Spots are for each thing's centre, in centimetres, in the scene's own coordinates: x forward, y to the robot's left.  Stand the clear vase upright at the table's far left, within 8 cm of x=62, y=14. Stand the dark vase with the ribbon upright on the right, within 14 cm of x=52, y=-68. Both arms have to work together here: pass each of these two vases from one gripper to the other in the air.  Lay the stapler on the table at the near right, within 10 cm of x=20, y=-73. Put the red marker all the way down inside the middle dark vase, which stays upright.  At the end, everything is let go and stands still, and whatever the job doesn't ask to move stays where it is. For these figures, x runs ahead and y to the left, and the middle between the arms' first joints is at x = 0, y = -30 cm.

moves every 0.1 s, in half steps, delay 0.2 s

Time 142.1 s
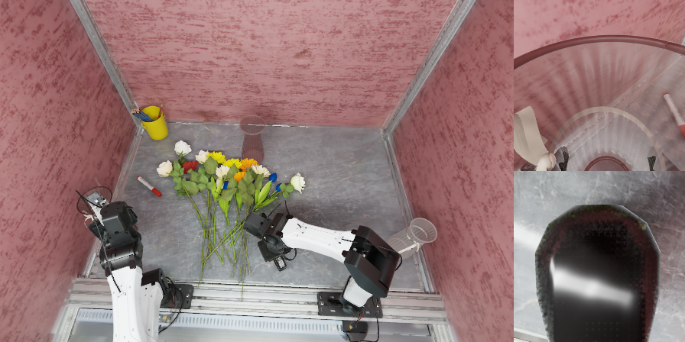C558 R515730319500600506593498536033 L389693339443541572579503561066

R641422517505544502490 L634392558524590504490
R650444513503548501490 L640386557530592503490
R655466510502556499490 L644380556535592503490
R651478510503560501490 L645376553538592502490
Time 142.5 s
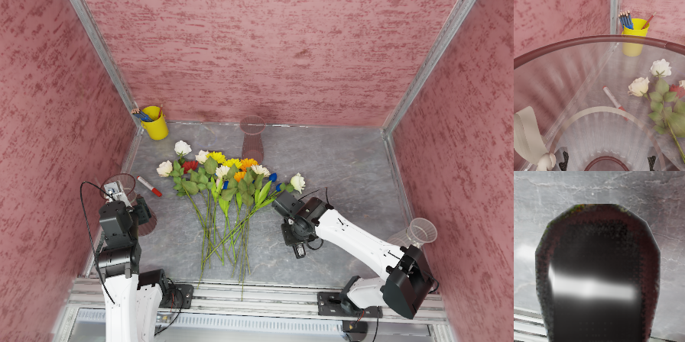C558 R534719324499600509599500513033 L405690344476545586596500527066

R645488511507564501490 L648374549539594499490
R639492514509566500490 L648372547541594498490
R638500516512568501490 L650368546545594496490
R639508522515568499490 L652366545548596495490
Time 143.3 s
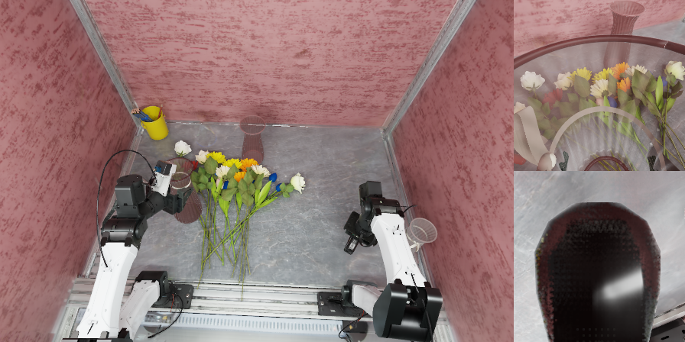C558 R583725327506600505576499435033 L445688355554548570582489444066

R535560523514510496490 L661390526545598483490
R519556522513502494490 L664400524542598480490
R511540523513500494490 L669410524536594478490
R511526528513498494490 L670418523534590477490
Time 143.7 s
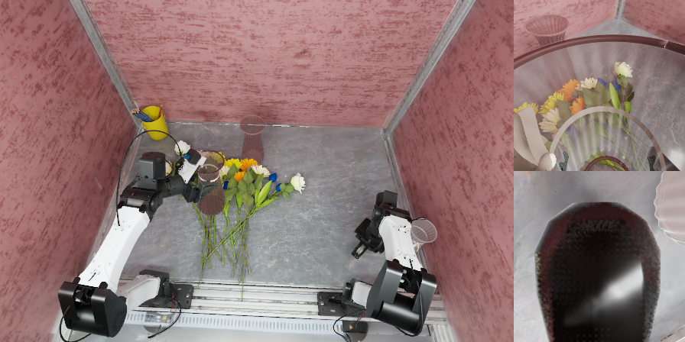C558 R590738325506600502567498426033 L467687361580545540550487414066

R510514531514498493490 L655424519531576476490
R509512529513498494490 L638428512526566475490
R506512522509498496490 L598430500522550476490
R505512515507500497490 L571430495517538476490
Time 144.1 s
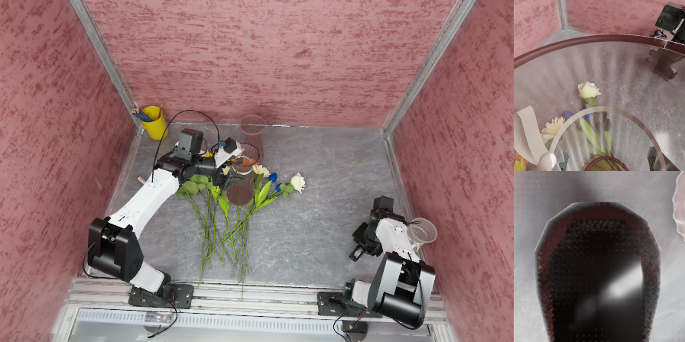C558 R590744326506600503568498426033 L491687368590542510516490402066

R505504515507500497490 L541428487516528477490
R504498514507500497490 L524428486514522478490
R503496512505500497490 L517428485514518478490
R502496510 L517430485512518479490
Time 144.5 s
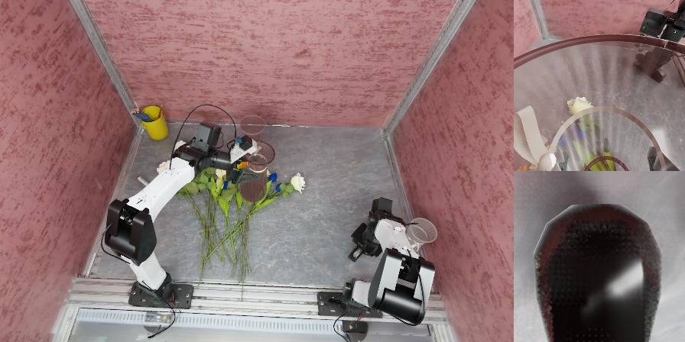C558 R590746326507600504568498426033 L497687369591540503507492401066

R502496508 L518430487512516479490
R502496508 L518430487512516479490
R502494508 L516436488513516481490
R502496508 L512450488510514484490
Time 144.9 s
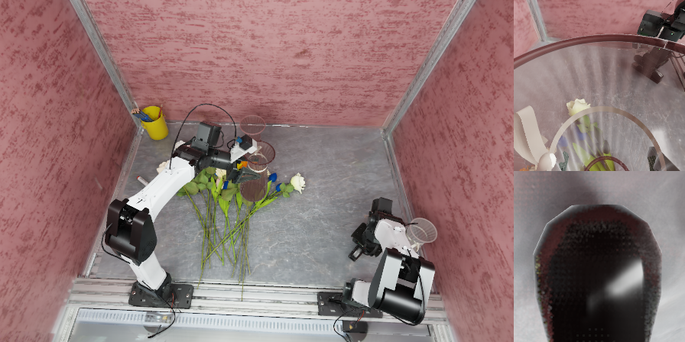C558 R590746327507600504568499426033 L498685369592538502505493400066

R502496508 L508468489506510488490
R503496507 L505486491504506494490
R503496505 L502494495
R503496505
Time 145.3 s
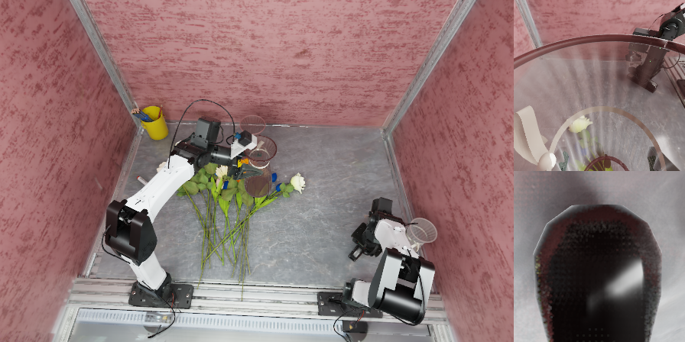C558 R590746327507600504568499426033 L500679368595532498499497400066

R503496505
R503496505
R503496505
R503496505
R502496504
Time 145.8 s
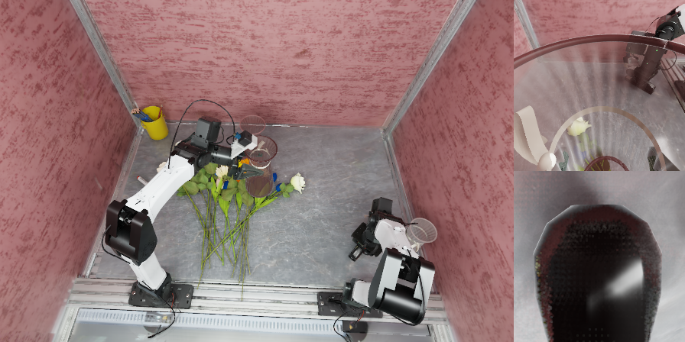C558 R590746327507600505567499426033 L500678368595532497498497400066

hold
hold
hold
hold
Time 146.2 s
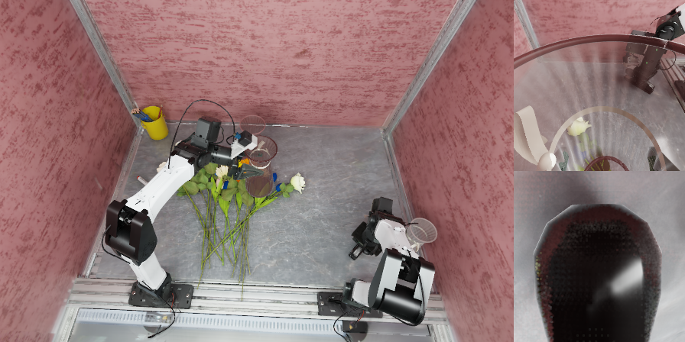C558 R591746328508600506567500426033 L500678368595532497498497400066

hold
R498500490496498500540
R494500483492498502540
R491486471486500504540
R486474460481500507523
R484432470486500507518
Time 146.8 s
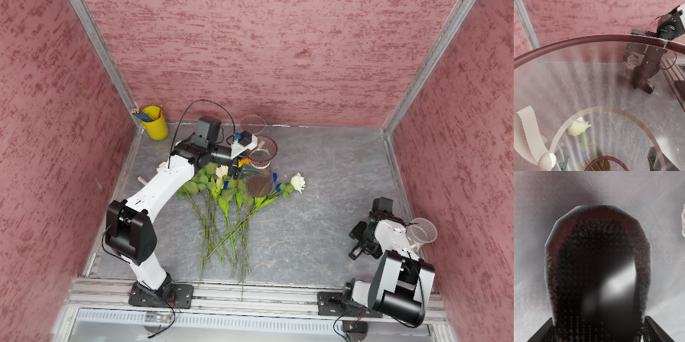C558 R591745327508599507567500426075 L500678368595532497498497400066

R483398484491498509508
R470368501508494512500
R451360510519488517500
R425366516532476525500
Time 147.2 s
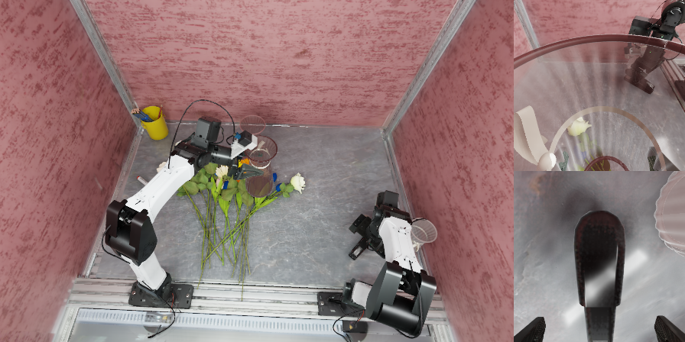C558 R590725330508599514568505427092 L500678368595532498498498400066

R409374523541464529500
R397392536547452533500 L498504501
R391402545549444534500 L498504501
R389416551549436534500
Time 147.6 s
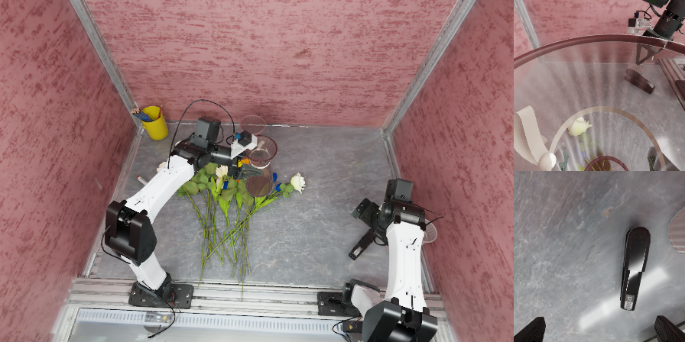C558 R581704334499593537575525439092 L500678368595532498499498400066

R389420560552432531500
R390424563558428528500
R391422565561426526500
R393422564562424524500
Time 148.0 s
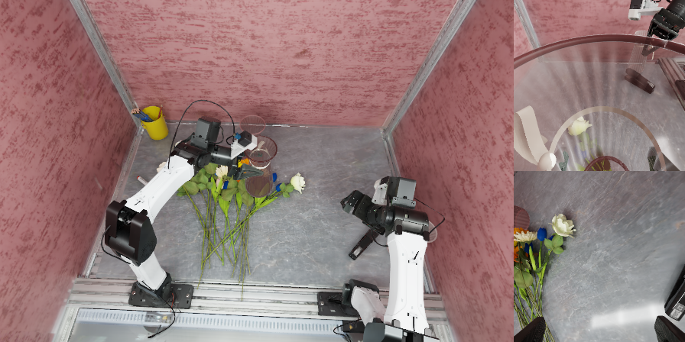C558 R567693340473580553583547471092 L500678368595532498498498400066

R394426561563422521500
R397432558562422519500
R400438556562422519500
R402442551562422519500
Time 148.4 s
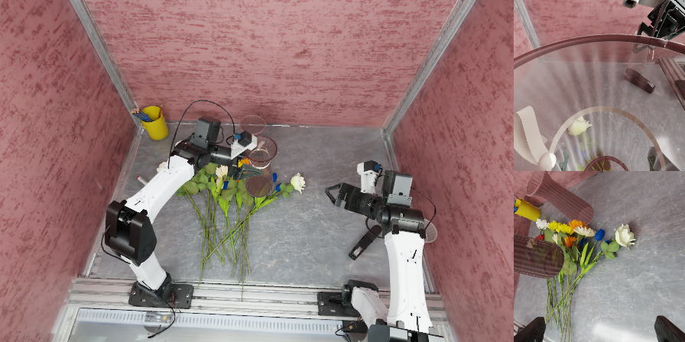C558 R553682348447560560581557515092 L500678368595532498498498400066

R404446546563422516500
R407450538567424515500
R410450534569426514500
R414448530573428514500
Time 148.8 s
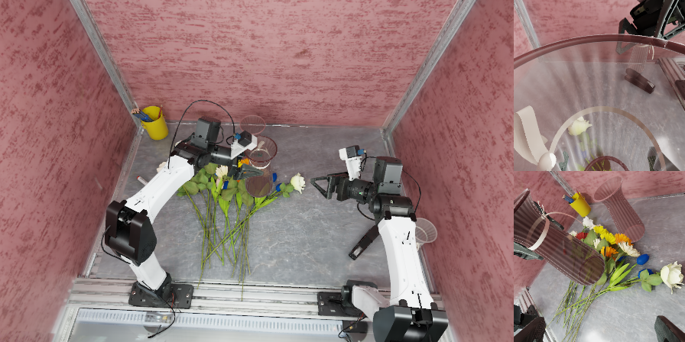C558 R541676355424540550564553555092 L500678368595532498498498400066

R419450525573430514500
R424452523574434511500
R428450521574436511500
R438456518567446510500
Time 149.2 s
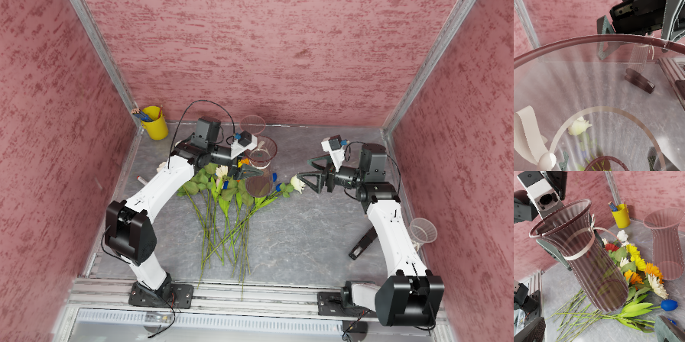C558 R529672360408523533539536585092 L500678368595532498498498400066

R449468513557454508500
R464482508543466506500
R474488506531474505500
R486496502520482504500
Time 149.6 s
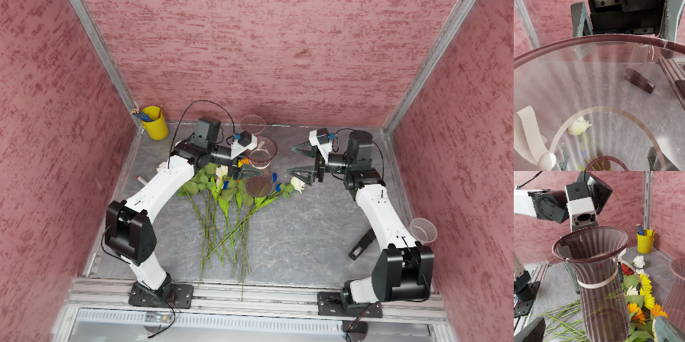C558 R521667364402513517519512597092 L500678368595532498498498400066

R491500500512486503500
R496504500507488501500
R496506502504490500500
R496510502503492501500
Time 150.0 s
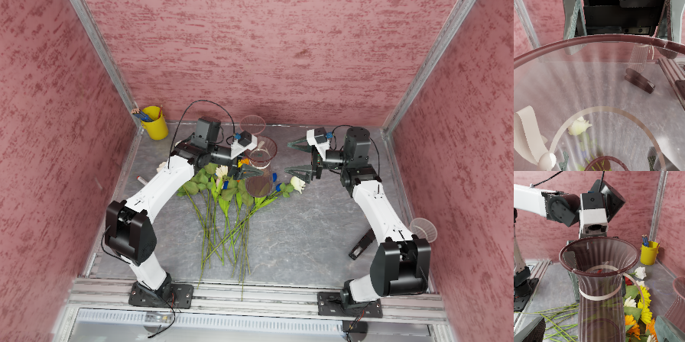C558 R520666364402511514514504599092 L500678368595532498498498400066

R496516502498492501500
R497516504496494502500
R498512501
R499506498
